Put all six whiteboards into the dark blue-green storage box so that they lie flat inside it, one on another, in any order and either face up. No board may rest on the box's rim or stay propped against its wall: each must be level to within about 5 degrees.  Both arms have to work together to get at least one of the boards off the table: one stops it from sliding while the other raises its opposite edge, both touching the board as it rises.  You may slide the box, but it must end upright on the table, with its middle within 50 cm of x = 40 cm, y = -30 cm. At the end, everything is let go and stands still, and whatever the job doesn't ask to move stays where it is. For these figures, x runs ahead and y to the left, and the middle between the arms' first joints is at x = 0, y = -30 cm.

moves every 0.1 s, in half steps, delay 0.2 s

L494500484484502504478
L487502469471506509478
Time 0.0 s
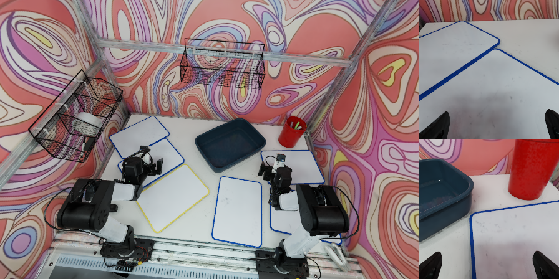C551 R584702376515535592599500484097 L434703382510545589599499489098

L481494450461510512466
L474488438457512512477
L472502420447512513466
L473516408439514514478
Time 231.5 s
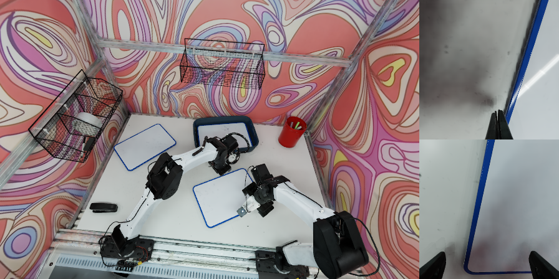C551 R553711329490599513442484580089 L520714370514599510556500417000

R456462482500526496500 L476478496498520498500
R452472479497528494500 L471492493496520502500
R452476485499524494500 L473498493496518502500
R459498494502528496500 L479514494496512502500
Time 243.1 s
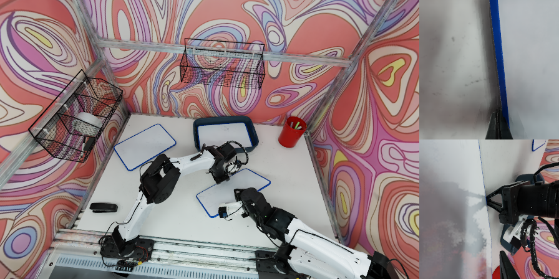C551 R533691332471563572474422557027 L521719361521598507538499408000

R496496502 L490522501499498506500
L490522501499498506500
L490522499499498506500
L490524499499500506500
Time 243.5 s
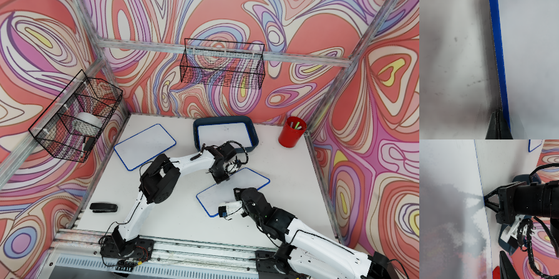C551 R532690333470561574476420555027 L521719361521598508538499408000

R502504498 L490522499499500506500
R502504498 L490522499499500506500
R502504498 L490522499499498506500
R502504498 L490522499499500506500
R502504498 L490522499499500506500
R502504498 L490522499499500506500
R504500498496498498500 L490522499499498506500
R504496496496494498500 L490522499499498506500
R505490491496488496504 L490524499499498506500
R505486487494484497505 L490522499499500506500
R506486483491482495500 L490522499499500506500
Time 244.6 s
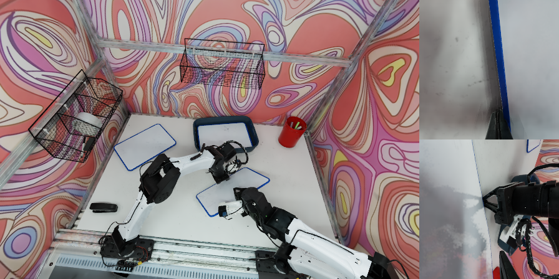C551 R532689333469560573476420555027 L521719361521598508538499408000

R506488481489482493500 L490522499499498506500
R506494481491486493500 L490522499499498506500
R506500481491488493500 L490522499499498506500
R506504483491492493500 L490522499499498506500
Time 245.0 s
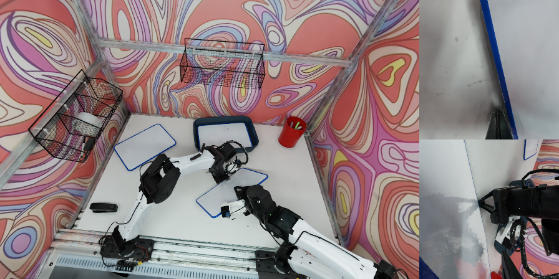C551 R533686333463560571472420554031 L521719361521598508538500408000

R507506487491496493500 L490522499499498506500
R507506489491498495500 L490522499499498506500
R507504489491498495500 L490522497499498506500
R507506489491498495500 L490522499499498506500
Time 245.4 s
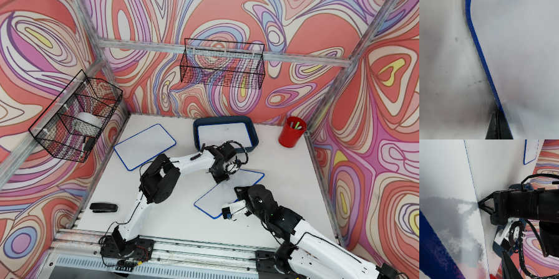C551 R532686332462561569470421553031 L521719361521598508538500408000

R505506491493500495500 L490522499499498506500
R505508493496500496500 L490522499499498506500
R504506496 L490522499499498506500
L490522499499498506500
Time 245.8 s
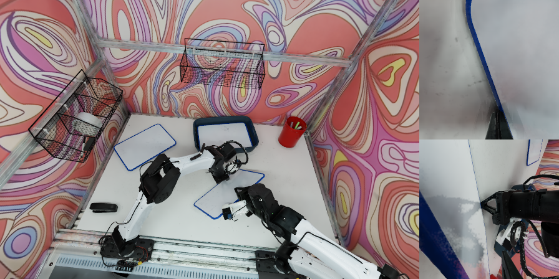C551 R533686331462563567468423555031 L521719361521598508538500408000

L490522499499498506500
L490522499499498506500
L490522499499498506500
L490522499499498506500
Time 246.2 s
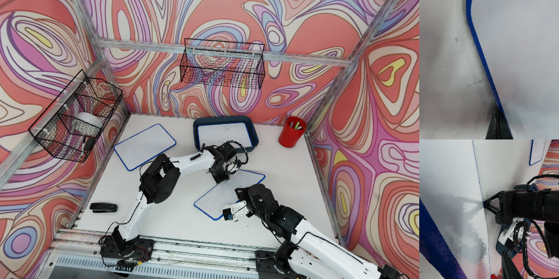C551 R533687330463564567467424556031 L521719361521598508538500408000

R502506498500500500486 L490522497499498506500
R503512494500500500486 L490520497499498506500
R505516491500500500483 L490520497499498506500
R507522489500500500490 L490520497499498506500
R507522491498502498487 L488516501499498506500
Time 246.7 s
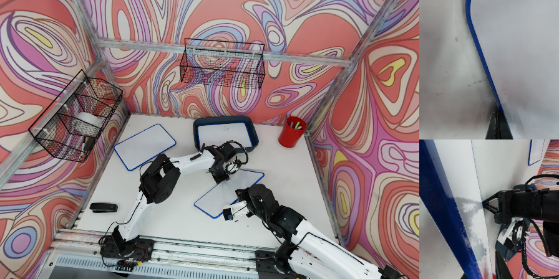C551 R533686330462564567468423555015 L521719361521598508538500408000

R504512496500502502490 L486512505499498506500
R500488500505506508495 L483504512497500506500
R502476496507504509495 L478496524497500506500
R503450494513504513495 L473480535496500504500
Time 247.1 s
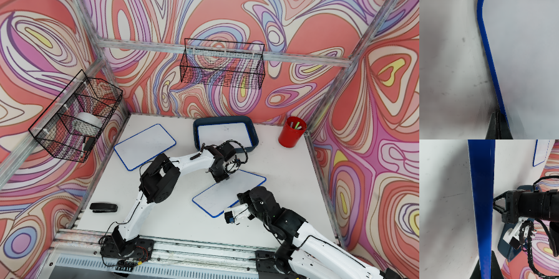C551 R535688328463565566466424555005 L520719363520598509539501408000

R503430494520504514495 L469464549
R500440498517504512495 L456442557511496509500
R498456504513504509495 L445420556522494514500
R499476508507506505495 L434404547528494515500
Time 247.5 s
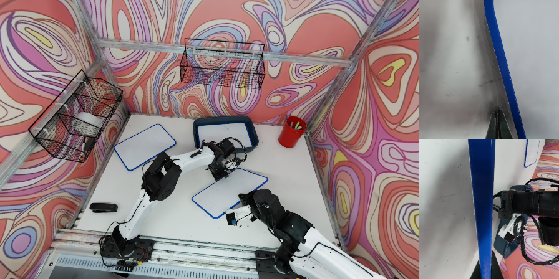C551 R535683326460560569469420551005 L519719365519598504537497407000

R501484508504506504495 L432390541531496511500
R499484508504504504495 L426372546535496506500
R497482508504504504495 L442376542532496501500
R497482508504502504495 L462390538528496497500
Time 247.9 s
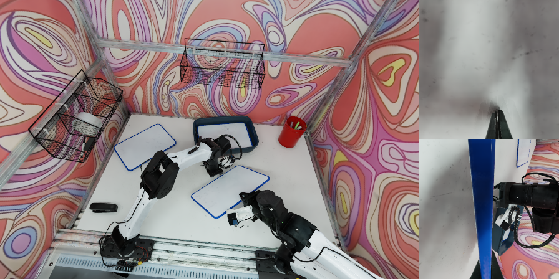C551 R536680326459557571471418549005 L509717369508599508538504408000

R497486506504502504495 L453404533528496499500
R496492504 L434406527528496503500
R498494504 L413394533533494505500
R496496502 L432390541534494501500
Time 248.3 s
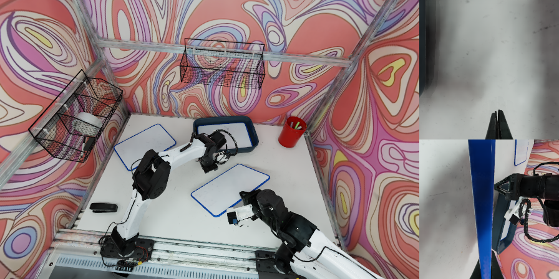C551 R536679326460556572472417549005 L502711371504599514538511408000

R496496502 L432390543536496500500
L428402540534496503500
L413408533535496504500
L429410535532496503500
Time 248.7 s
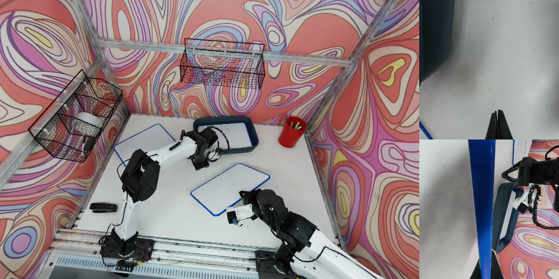C551 R535678327459555573473417548005 L491705373499598520538519409000

R499484506502504500495 L427410538536496502500
R497464514504508502495 L426412540538498502500
R496444522508512501495 L409418535539496504500
R500450518506512501495 L425418536536496502500
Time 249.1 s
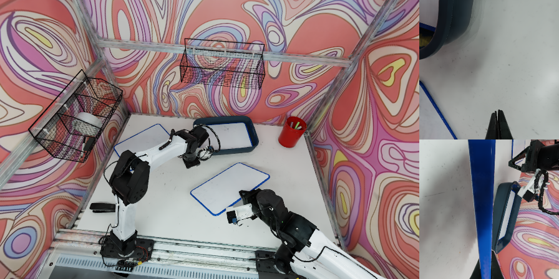C551 R535677327460555573473416548005 L480701375494596526537526411000

R501456530506512499495 L428418540538496502500
R500464542506514499495 L426422540541498504500
R498460557506514497495 L409426537541496506500
R499464548506512499495 L425426536539496504500
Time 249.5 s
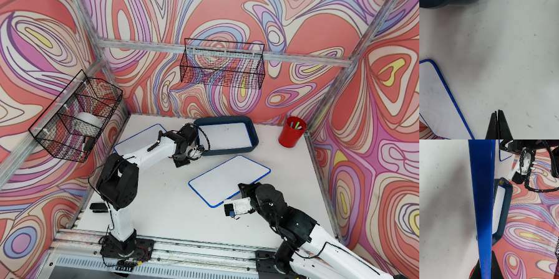C551 R533668332462551577476414545005 L467700377489594533536534413000

R500460554510514501495 L428426540539496504500
R498460561512512503495 L426430540541498504500
R496456575514514503495 L409436537541496506500
R498464562512512501495 L423432536539496506500
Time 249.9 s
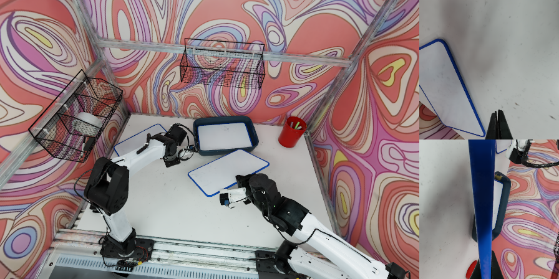C551 R531665339467551579478414546005 L456699379485591538535541416000

R496464563512510501495 L428432542541496506500
R495466567514512501495 L426434544543498508500
R494466581514514501495 L410440539543496510500
R499472564512510501495 L423436538541496508500
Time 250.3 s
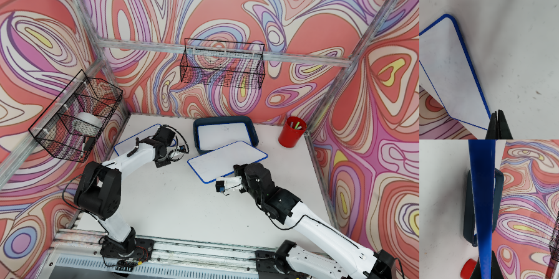C551 R529662348471548583482412544005 L445700380481588544533547419000

R501474564514510501495 L428434542543496508500
R501476568514512501495 L426436546545498507500
R498476583514514501495 L412442543545496509500
R501480568512512501495 L428438540543496508500
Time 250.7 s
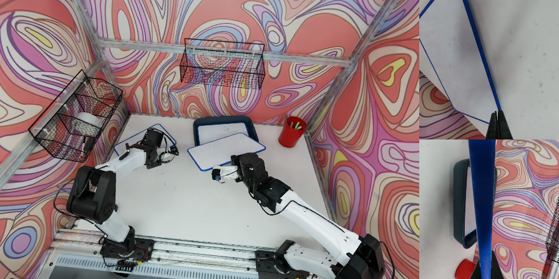C551 R527660358476545586484411542005 L433702382477584549531554422000

R505482568514512501495 L432438545545498509500
R505484572516512500495 L431436549547498509500
R505488584516514500495 L414442547547496511500
R507488570514512501495 L430436545543498510500
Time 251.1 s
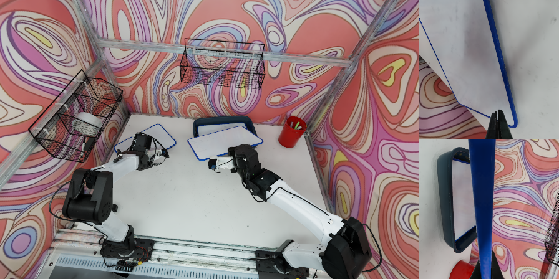C551 R526660370481541589488409539005 L419706383472579555529561427000

R511494567514512501495 L434440547541500510500
R511496569514512501495 L431446551539502508500
R510500581516514500495 L416460547537500508500
R513500565514512501495 L432464539533498507500
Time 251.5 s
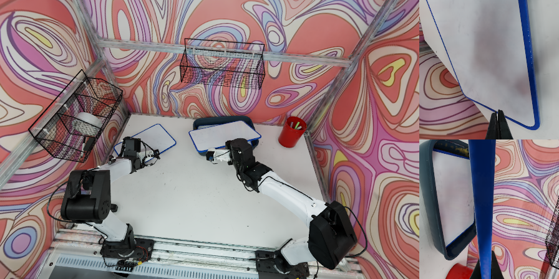C551 R525662379485538591490408537005 L409707385469573560528568432000

R516506559514514501495 L436462541529502505500
R520508556514514501495 L432458547529502505500
R521514566516516500495 L415464549529502505500
R522512554514514501495 L428456546527500505500
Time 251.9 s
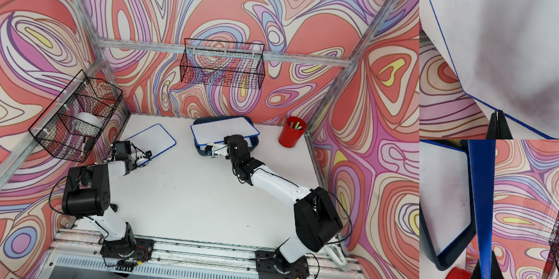C551 R525666389490535593492406534005 L399712387467571562528570434000

R521512548514514501495 L433446553529502507500
R520504542516514500495 L438434561531504507500
R518502540516514500495 L431442557529502507500
R520500534514514501495 L441442548527500507500
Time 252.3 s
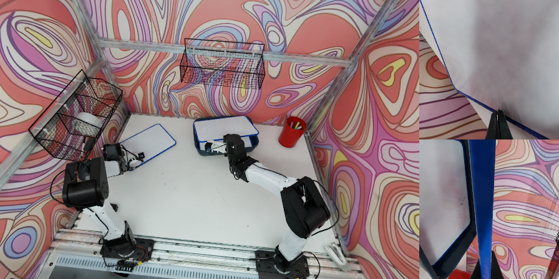C551 R526672396496530595495405530005 L388717389468571563528570435000

R519492524510510499495 L452444541523500508500
R518484516508508499495 L458440542523502508500
R515482513508506499495 L456438543523500508500
R515486511506504499495 L456440539523498508500
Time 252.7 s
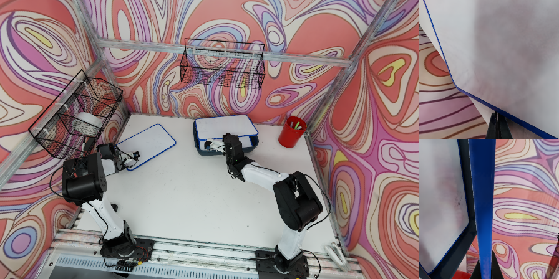C551 R527674399499527596496404527005 L382719391469570564528571436000

R515492511504504498495 L465440534521498508500
R515494509 L473446529521498508500
R513496507 L477452529519498506500
R507498505 L479458526519498506500
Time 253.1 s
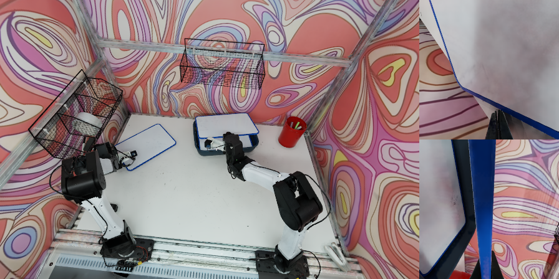C551 R527673400500525597497403525005 L379719393469569565528572437000

L480464522517496506500
L482464518515496505500
L482462516513496505500
L483462512512496503500
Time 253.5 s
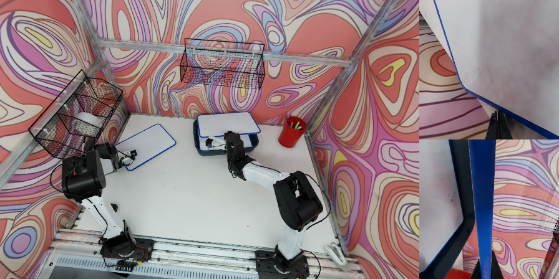C551 R529672401501524597496403524005 L378719394469567567527574439000

L483464512510496503500
L485464512510496503500
L485464512510496503500
L485464512510496503500
L485464512510496503500
L489464513510498503500
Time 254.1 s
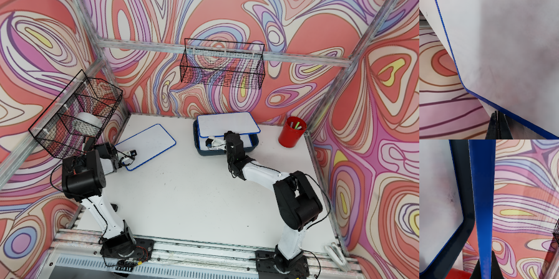C551 R529672401501525597496403525005 L377719394468566568527575439000

L493466513510498503500
L497470510508498503500
L497474508508498503500
L497482506506500503500
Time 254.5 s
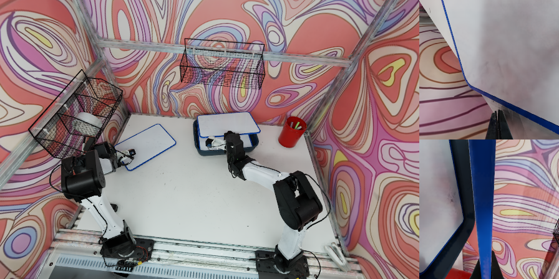C551 R529672401501525597496403525005 L376717395468565568527576440000

L498490504
L500496504
hold
hold
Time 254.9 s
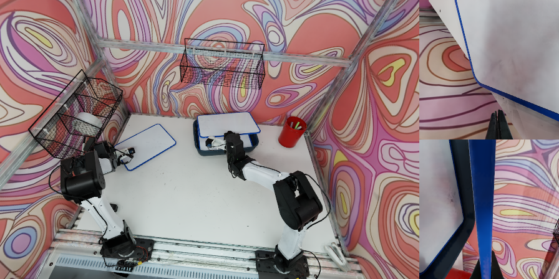C551 R529672401501525597496403525005 L376715396467563570526578443000

hold
hold
hold
hold
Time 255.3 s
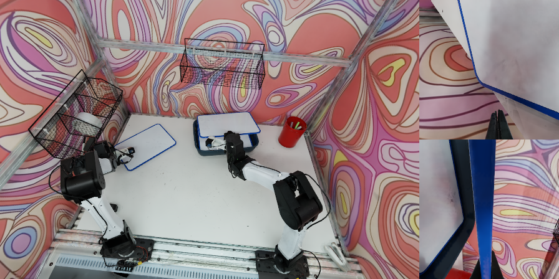C551 R529672401501525597496403525005 L376714396467562571526578443000

R504508496504500502495
R507516491506500503495 L500504498
R506544503
R505576514500500500495
R504574516
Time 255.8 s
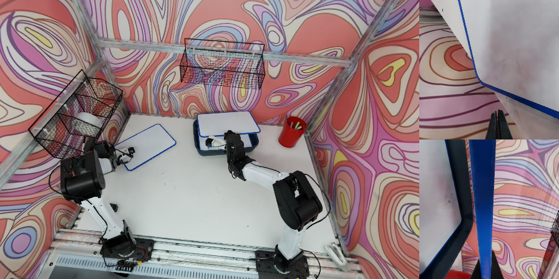C551 R529672401501522598497402522005 L376714396466562571526578443000

R504582516494498497495
R502576516496498498495
R499554512
R499552508498498500495
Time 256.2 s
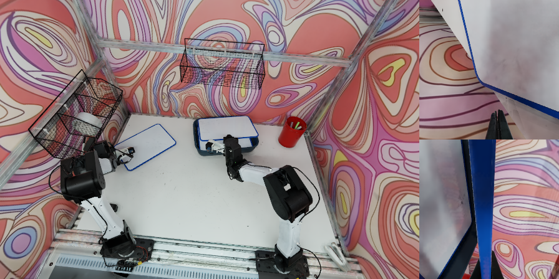C551 R529684404503524597496403524005 L376714396466562571526578443000

R499544506
R497534506500496504495
R498536504
R498518502492496503514
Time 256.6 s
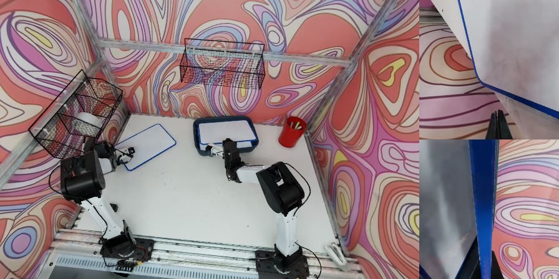C551 R529694406503526597495404526005 L376714396466562571526578443000

R498500502486498501513
R498494498470498501525
R501500492455498497514
R506508479443498494518
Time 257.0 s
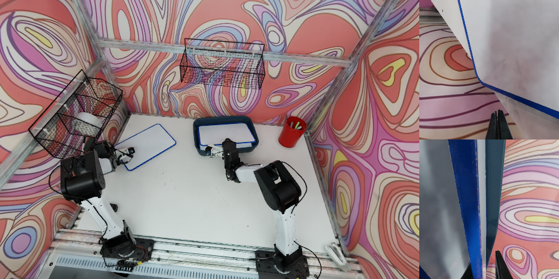C551 R528695408503529596496404529024 L376714396466562571526578443000

R509514469437498492510
R508522459433498491512 L502510502
R509530451431498491507 L504516504
R512526440431498489508 L507522505
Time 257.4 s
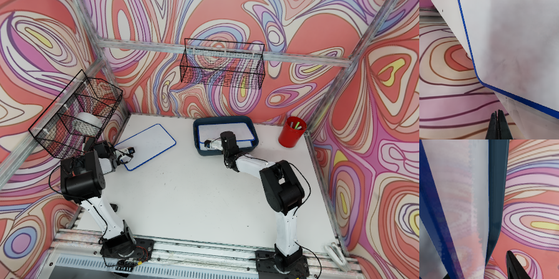C551 R527691410503544590496410544042 L376714396466562571526578443000

R513520432433498489500 L504530504
R516512424433498489505 L506536501
R516508418435498489500 L506534501
R507508411438492488509 L504530500
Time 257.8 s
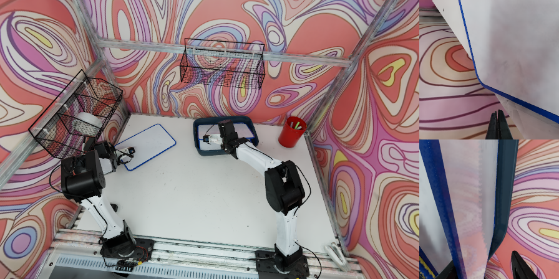C551 R526685409503561579494421561052 L376715397466561571525579444000

R500514401440486486508 L504530498
R484544385442482484511 L512524497
R471558374444482484507 L522520496
R454562366448480485500 L531518493
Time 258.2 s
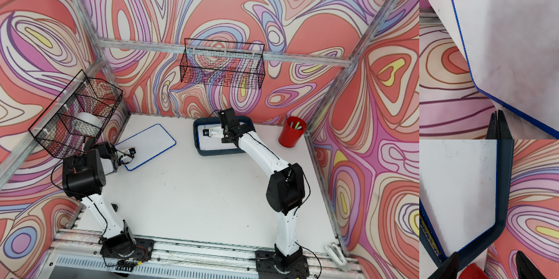C551 R526673404502571571493429571063 L376717398466561571525579444000

R465548389459484488500 L525516491496496496500
R469538395465486492508 L527512491498496496500
R473532396467488491508 L535512490497496494500
R468532385467488491500 L545510491497498492500
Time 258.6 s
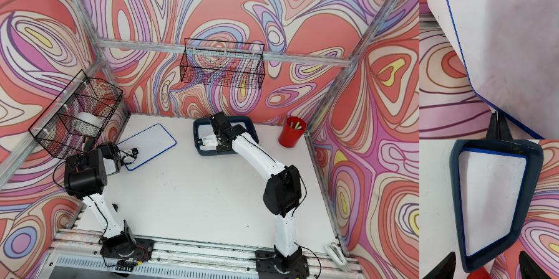C551 R517678393499580560483441579070 L378718398465561571524579444000

R477528396469490491500 L541510492495500492500
R477532392469488491507 L537508490495500492500
R479536392469488491507 L529508487495498492500
R474540384467488489500 L529506485495498492500
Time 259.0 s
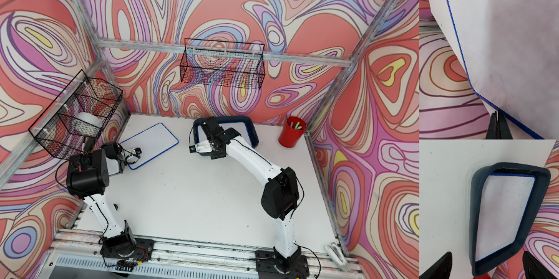C551 R508680383496583555478446581078 L383718399465560572524580445000

R483536397469490489500 L525506487495498492500
R481538395469488489508 L519506488495500494500
R485542395469488489508 L511506487495498494500
R478546386467488487500 L509506487495498494500
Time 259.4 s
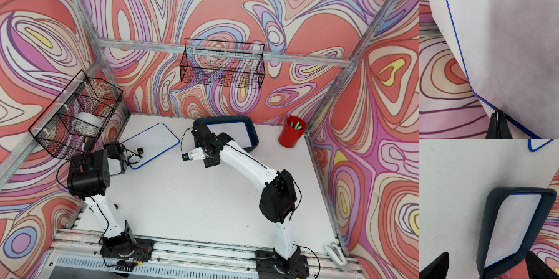C551 R502682375494586551473450582084 L385717398465560572524580445000

R489542397469490487500 L507506487495498494500
R487544397469488487500 L507506487495498494500
R489550397468490485500 L507506489496498496500
R483556389466488483500 L505506491
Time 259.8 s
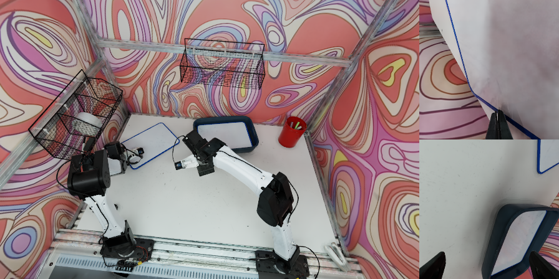C551 R493684365490588546468454583089 L386717398465561571525579444000

R494554400468490483500 L504506496
R492562398466488481500 L502506496
R492570400466490479500 L502506498
R485578393464488478500 L502506498
